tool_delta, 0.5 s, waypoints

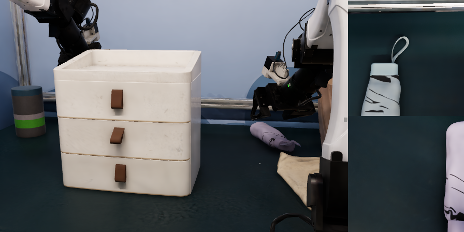R 231 206 837, -30 67 68, 94 7 34, 86. L -226 125 990, 19 72 67, 97 -4 -24, 88. Camera 314, 0 24 97, 100 0 0

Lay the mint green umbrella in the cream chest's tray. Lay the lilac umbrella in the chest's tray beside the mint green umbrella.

R515536547481493509501 L417462546496509508501
